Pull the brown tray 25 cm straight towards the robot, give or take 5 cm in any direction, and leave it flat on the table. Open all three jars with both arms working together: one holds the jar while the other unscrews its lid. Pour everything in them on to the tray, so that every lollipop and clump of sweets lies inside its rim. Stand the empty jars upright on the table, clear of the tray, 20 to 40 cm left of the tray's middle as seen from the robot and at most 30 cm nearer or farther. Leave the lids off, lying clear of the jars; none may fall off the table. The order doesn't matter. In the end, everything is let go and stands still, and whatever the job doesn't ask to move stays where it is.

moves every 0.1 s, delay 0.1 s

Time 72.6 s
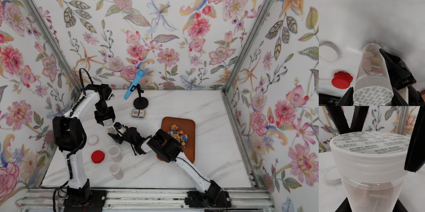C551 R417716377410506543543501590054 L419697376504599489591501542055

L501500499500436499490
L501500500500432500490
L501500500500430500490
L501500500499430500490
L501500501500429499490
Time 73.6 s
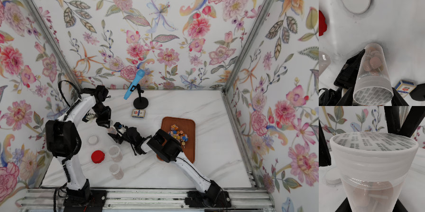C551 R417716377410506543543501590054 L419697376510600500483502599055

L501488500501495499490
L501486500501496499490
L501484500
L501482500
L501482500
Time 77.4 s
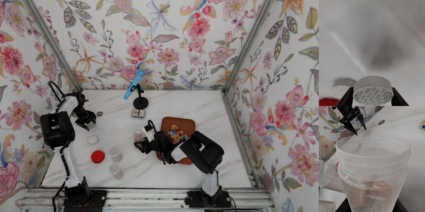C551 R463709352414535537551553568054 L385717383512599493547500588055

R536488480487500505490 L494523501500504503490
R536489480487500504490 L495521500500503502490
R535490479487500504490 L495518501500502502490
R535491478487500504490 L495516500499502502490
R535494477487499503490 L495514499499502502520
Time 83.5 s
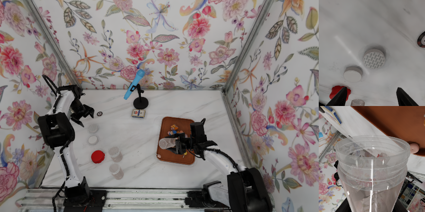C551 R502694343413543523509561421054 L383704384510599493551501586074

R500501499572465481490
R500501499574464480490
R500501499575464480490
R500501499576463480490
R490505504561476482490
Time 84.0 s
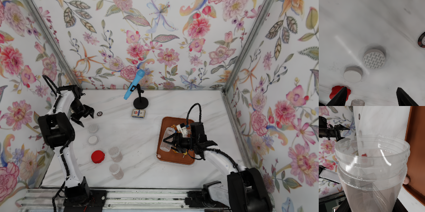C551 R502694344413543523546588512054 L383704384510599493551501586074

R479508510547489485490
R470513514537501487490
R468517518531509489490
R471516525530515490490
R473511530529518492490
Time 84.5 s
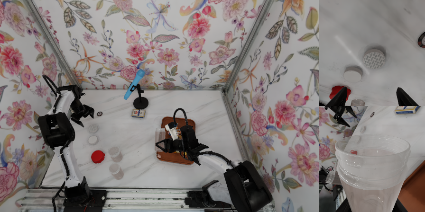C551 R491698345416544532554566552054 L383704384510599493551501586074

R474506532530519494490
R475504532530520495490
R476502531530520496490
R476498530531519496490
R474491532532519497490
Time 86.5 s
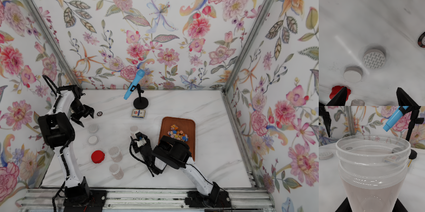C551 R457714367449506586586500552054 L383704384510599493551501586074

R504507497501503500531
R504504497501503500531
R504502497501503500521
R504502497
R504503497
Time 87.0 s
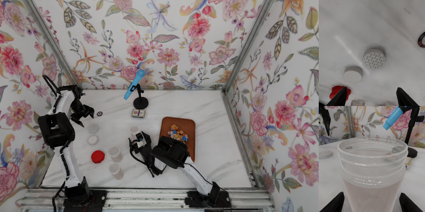C551 R457715367449505586586500551084 L383704384510599493551501586074

R503504497
R503505497
R503505498
R503503499
R502502499
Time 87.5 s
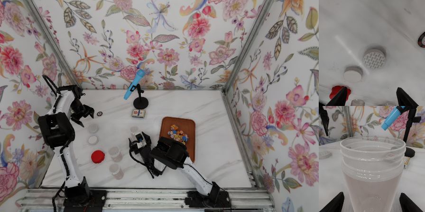C551 R457716367451505587587500549084 L383704384510599493551501586074

R501502499
hold
R505498491498499498500
R510494483496499497500
R516487474493500497500
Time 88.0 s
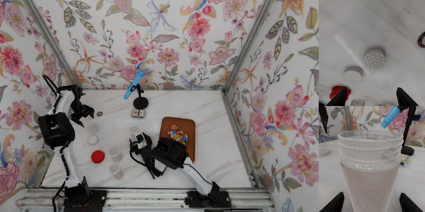C551 R459718365451508587587499549084 L383704384510599493551501586074

R517477471492500497500
R521477476487503497500
R525483482482505496500
R528494491477507494500
R530505494474508491500
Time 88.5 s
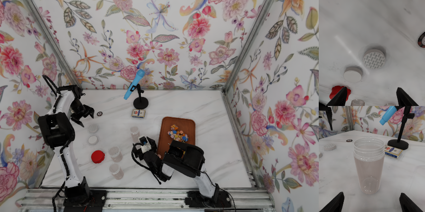C551 R466709355452520585587501549084 L383704384510599493551501586074

R531514496471508489500
R533519495470508488500
R532516496470508488500
R529510495470507490500
R526507492470507491493
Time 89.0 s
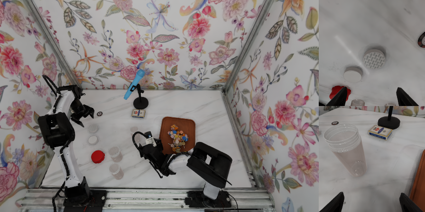C551 R477710353464552578592505539084 L383704384510599493551501586074

R525506490470507491493
R522506487470507491488
R521505485470507491491
R519502484470507492484
R517501483470508492488
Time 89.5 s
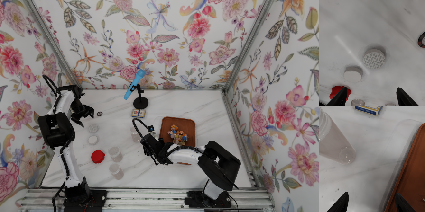C551 R482711352475575562595506531067 L383704384510599493551501586074

R515502481469508491484
R514506479469508490485
R514507476468508489484
R513505476469508489484
R513502479476507492487
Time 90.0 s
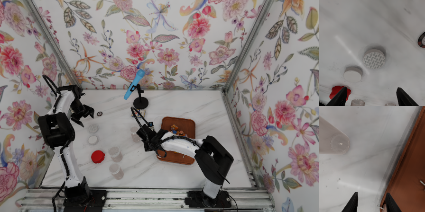C551 R482711349486592537598506521038 L383704384510599493551501586074

R513500479477507492484
R513498479476507492484
R509497484479507493488
R509496484479507493489
R511496480478507492490
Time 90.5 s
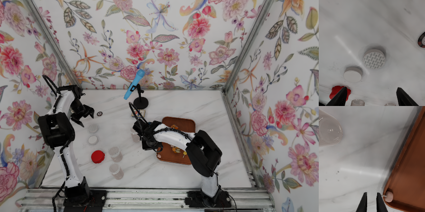C551 R482712345495599514599503514008 L383704384510599493551501586074

R511495483482506494493
R512495486487505495500
R513494488491504496500
R510493491493503497500
R508493494495503498500
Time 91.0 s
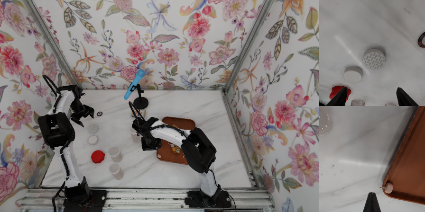C551 R483712342499600503599500512000 L383704384510599493551501586074

R507493495495503499500
R507495496496503499500
R506497496497502499500
R503498496
R501498498
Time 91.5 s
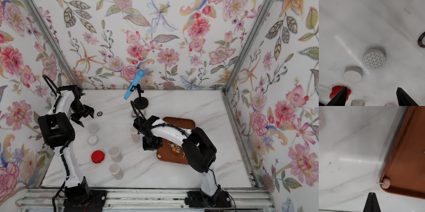C551 R485711342500600499600500509000 L383704384510599493551501586074

R500498499
R499498500
R499498501
R499498501
R499498501
R499498501
R499498501
R499498501
R499498501
R499502500501507500500
R498505500501514500500
R498509500501521500500
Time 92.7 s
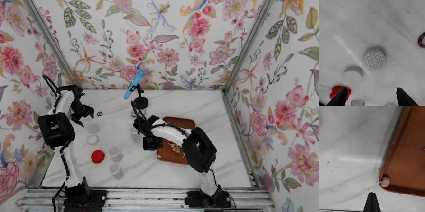C551 R485711341501600498600500504000 L383704384510599493551501586074

R500513500501525500500
R501518498500526499500
R503521497499527498500
R502521497499520498500
R502523497499514498500
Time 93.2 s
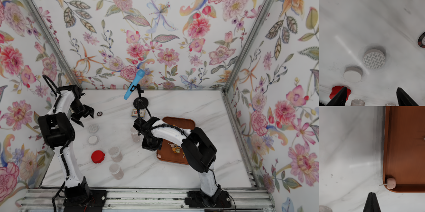C551 R484714342498600500597502475000 L383704384510599493551501586074

R503523496498507498500
R503522496498504497500
R506519495498502497500
R509518494498501497500
R514517492497501496500
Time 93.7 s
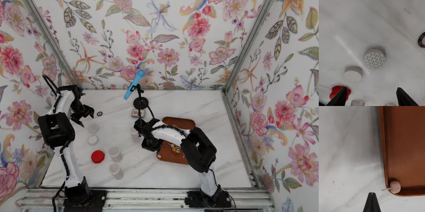C551 R484716342497600501595503469000 L383704384510599493551501586074

R516513493498501497500
R516509494
R518506494
R518505496
R518507497
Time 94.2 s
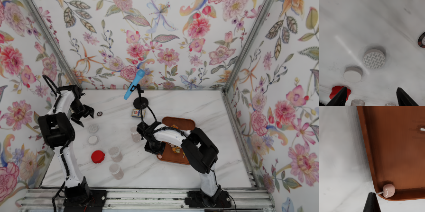C551 R488719339500600499595500468000 L383704384510599493551501586074

R516509497
R515510496
R513508497
R512506497
R509497498
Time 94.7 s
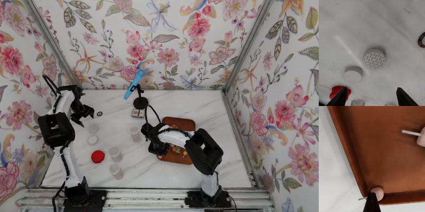C551 R493721338500600500595500468000 L383704384510599493551501586074

R506490498
R504480498499498499514
R503472498499498498508
R502465499499499498524
R505463497498499498518
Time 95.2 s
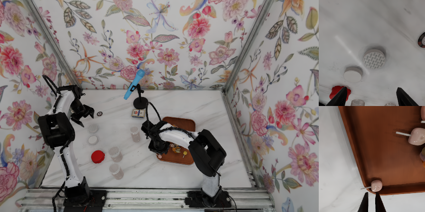C551 R492713340498600501595503468016 L383704384510599493551501586074

R507465495497499497536
R509467493497499496525
R509468493497499496535
R509468493497499496524
R509479493497499496512
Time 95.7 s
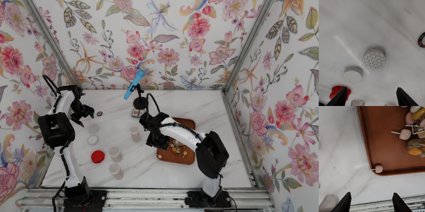C551 R491700340497600501595503468068 L383704384510599493551501586074

R509490493497499496500
R510499493497499496500
R508501495498499496500
R506501497499499497500
R504501499
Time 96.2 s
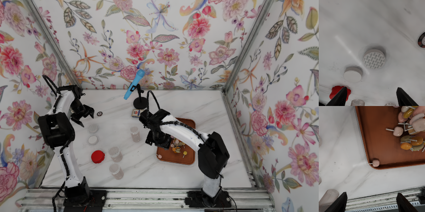C551 R493696339499600499595501468074 L383704384510599493551501586074

R503501500
R502501501
hold
hold
hold
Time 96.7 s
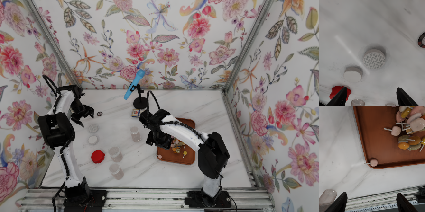C551 R494696338500600499595499469074 L383704384510599493551501586074

hold
hold
R502513501500500500492
R503525501500500500492
R505537502500500500484
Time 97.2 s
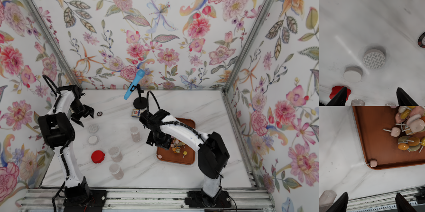C551 R494697338501600499595498469069 L383704384510599493551501586074

R503538505501500502484
R500529508502500503484
R497524508502500504484
R495521507502500503484
R496522505501500502489
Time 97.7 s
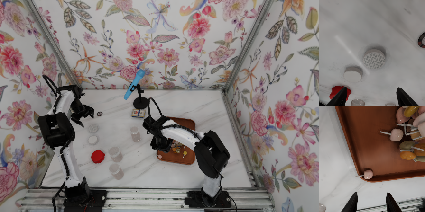C551 R497709338502600499595498469036 L383704384510599493551501586074

R497519503500500502495
R498519502
R499519501
R499519501
R499518500
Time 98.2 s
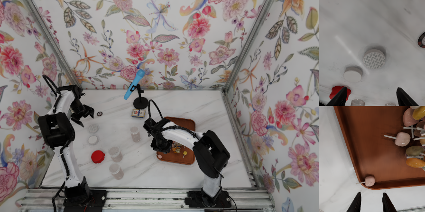C551 R496713339500600501595500470032 L383704384510599493551501586074

R499518500
R499519499
R499517499
R499515499
R499512499
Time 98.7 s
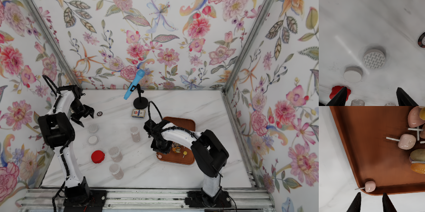C551 R496715340500600501595500470032 L383704384510599493551501586074

R500511498
R500510498
R501511497
R500509498
R500505498
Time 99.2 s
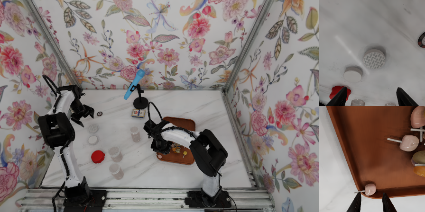C551 R496717340501600500595500469032 L383704384510599493551501586074

R498502499
hold
hold
hold
hold
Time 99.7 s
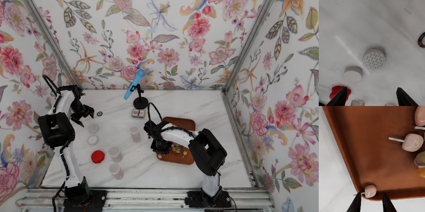C551 R496718339500600499595500469032 L383704384510599493551501586074

hold
R501504500
R501507501
R501510501
R500511502
R500510502
R499508503
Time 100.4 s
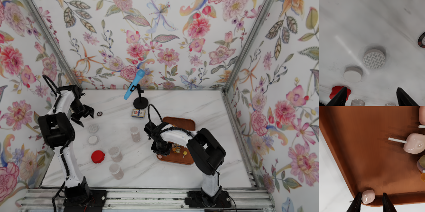C551 R497721339501600498595499469032 L383704384510599493551501586074

R499506503
R498505503
R500504501
R503502500
R505501499
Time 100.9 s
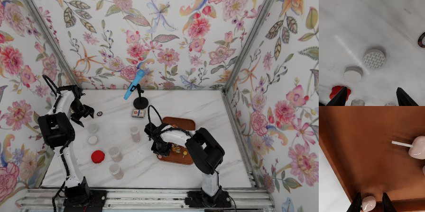C551 R497724339500600498595499469032 L383704384510599493551501586074

R506499499
R507497499
R510496497
R514496496
R516496494
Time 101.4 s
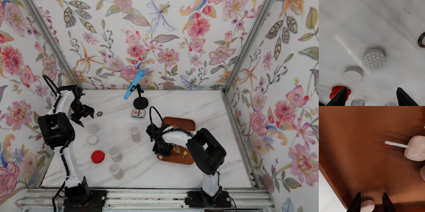C551 R499725338499600498595500469032 L383704384510599493551501586074

R514496495
R512496496
R511496496
R511496496
R509490496
